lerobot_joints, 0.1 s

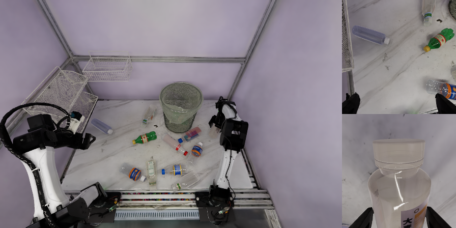R joints -14 130 109 -67 0 20, 432 -396 42, 0 0 -100, -55 -83 0, 66. L joints 28 62 85 -84 24 36, 215 344 294, 57 -14 -81, -24 -97 0, 93. Camera -122 -56 880, 63 -2 -77, -1 -100 2
{"right_j1.pos": -13.6, "right_j2.pos": 129.5, "right_j3.pos": 108.6, "right_j4.pos": -67.3, "right_j5.pos": -0.1, "right_j6.pos": 20.3, "right_grip.pos": 71, "left_j1.pos": 28.5, "left_j2.pos": 61.8, "left_j3.pos": 84.8, "left_j4.pos": -84.0, "left_j5.pos": 23.9, "left_j6.pos": 35.8, "left_grip.pos": 100}

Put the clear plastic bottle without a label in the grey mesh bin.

{"right_j1.pos": -13.8, "right_j2.pos": 129.8, "right_j3.pos": 108.6, "right_j4.pos": -66.7, "right_j5.pos": -0.2, "right_j6.pos": 20.2, "right_grip.pos": 60, "left_j1.pos": 28.5, "left_j2.pos": 61.8, "left_j3.pos": 84.8, "left_j4.pos": -84.0, "left_j5.pos": 23.9, "left_j6.pos": 35.8, "left_grip.pos": 100}
